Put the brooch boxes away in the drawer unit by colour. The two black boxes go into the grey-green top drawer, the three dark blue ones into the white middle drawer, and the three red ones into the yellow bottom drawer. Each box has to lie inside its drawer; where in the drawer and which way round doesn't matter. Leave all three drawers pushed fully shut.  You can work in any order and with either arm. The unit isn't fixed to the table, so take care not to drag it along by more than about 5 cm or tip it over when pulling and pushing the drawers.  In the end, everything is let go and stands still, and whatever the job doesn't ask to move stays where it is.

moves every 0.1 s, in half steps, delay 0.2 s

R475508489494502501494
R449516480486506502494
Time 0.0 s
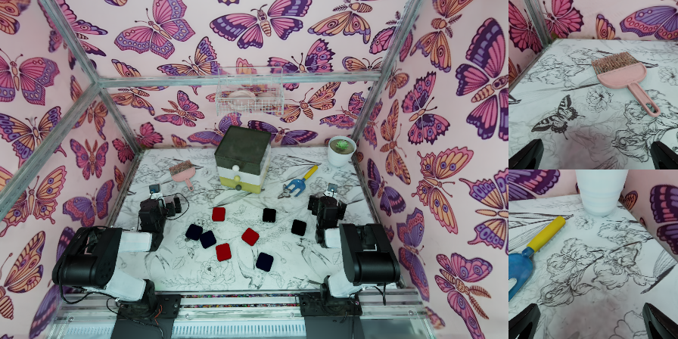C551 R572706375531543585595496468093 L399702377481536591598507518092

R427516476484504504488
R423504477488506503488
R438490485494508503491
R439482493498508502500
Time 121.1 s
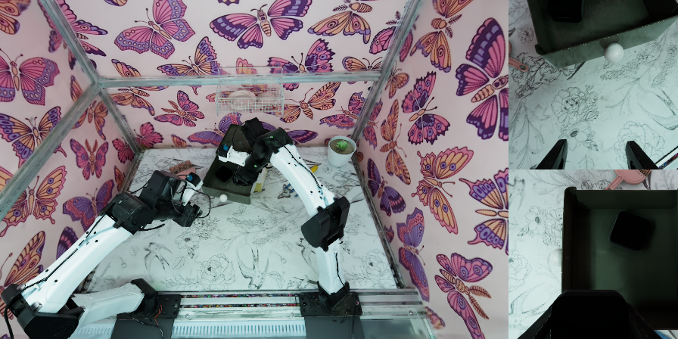C551 R481660370450586513527501596057 L447665341531583547583500444050

R475554543
R481566544
R490570539
R500568534
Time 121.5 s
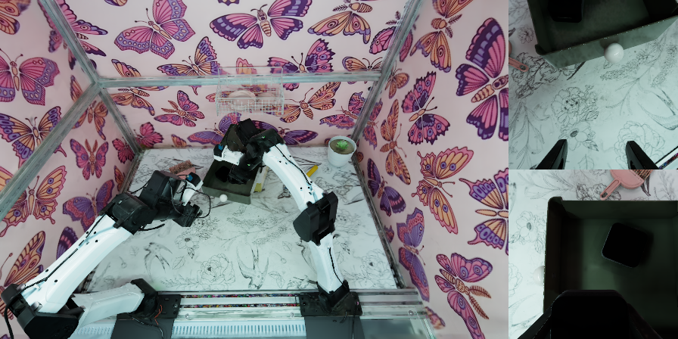C551 R476666375450586513527501596057 L447665341531583547583500444050

R500552534506500503500
R499530530509500505500
R501520526509500505500
R503512522509500505500
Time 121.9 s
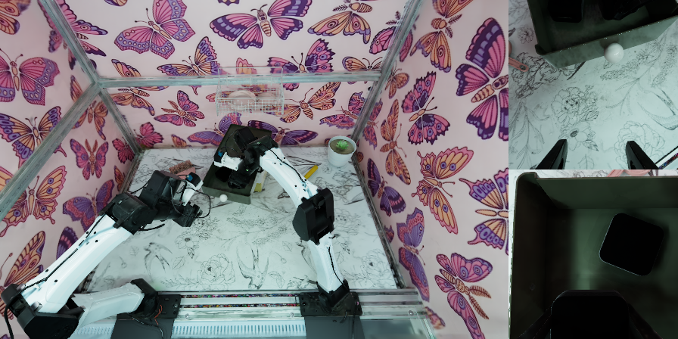C551 R475676377452587510527504596057 L447665341531583547583500444050

R506514517506498503500
R508514513
R508512513504498502500
R507514511
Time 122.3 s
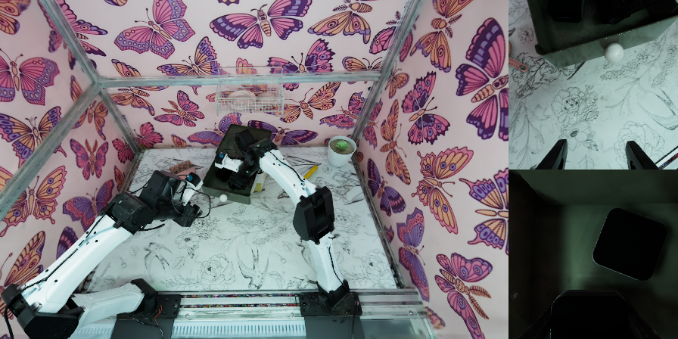C551 R475680379451587511528503596057 L447665341531583547583500444050

R507508511
R507508511
R507504509
R505502509
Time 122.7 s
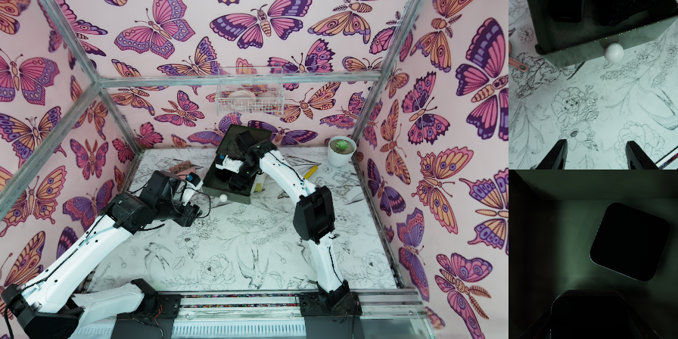C551 R476682379452587511527503596057 L447665341531583547583500444050

R505502507
R505502507
R505496507
R503488506
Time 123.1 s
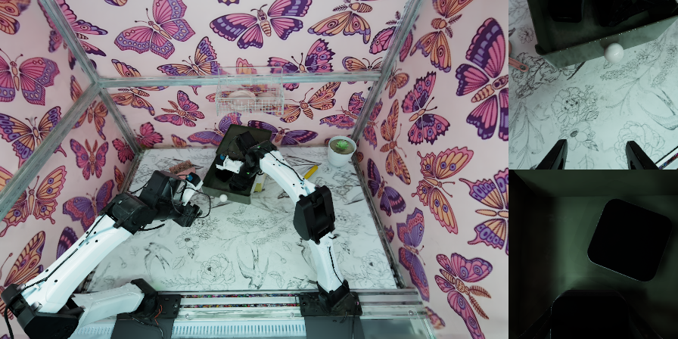C551 R476683379452587511527503596057 L447665341531583547583500444050

R498488502
R498490498
R498490496
R499490494
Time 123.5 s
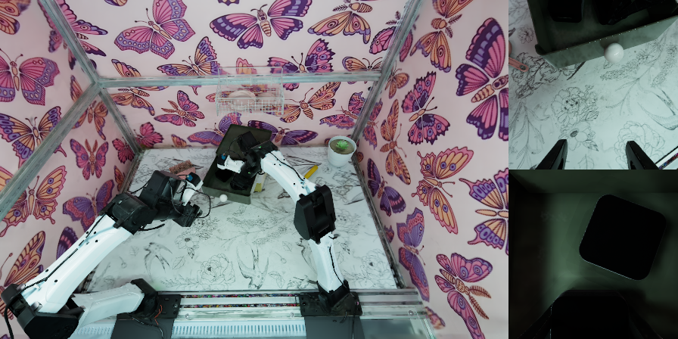C551 R477683381452587512527502596057 L447665341531583547583500444050

R500492496
R500496496
hold
R500504498
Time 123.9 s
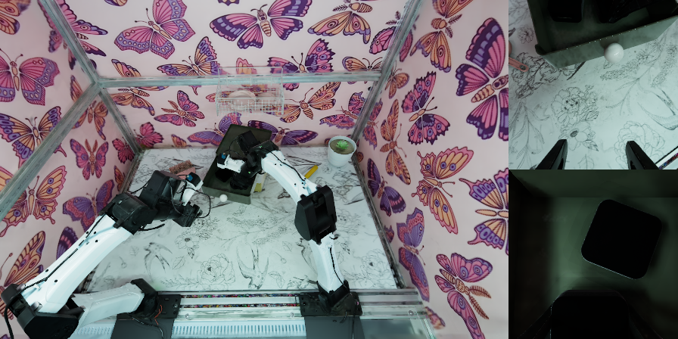C551 R477682380451586513527501596057 L447665341531583547583500444050

hold
hold
R500504498
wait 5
R502502500498502498514
R502502498498502498511
R503500494498502498507
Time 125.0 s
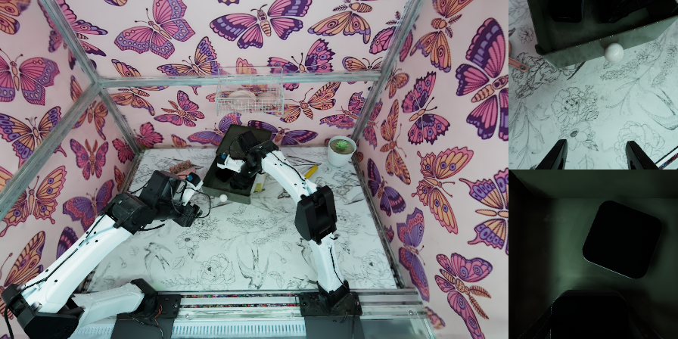C551 R477682380450586513527501596060 L447665341531583547583500444050

R503498492496502496500
R504484483494502497500
R505466475493502495500
R501438474 L512500515507492495500
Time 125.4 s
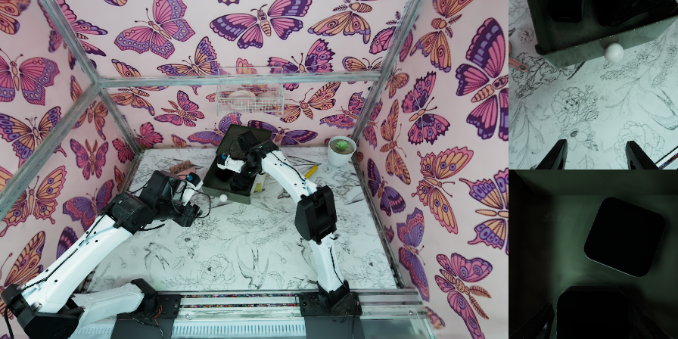C551 R477682379451587511527503596068 L447665341531583547583500444050

R497420472 L525500527513482492500
R501416474502506500500 L543508539517472488500
R509422477502510502500 L552520546519466488500
R530442484502518502500 L557534554517462488500
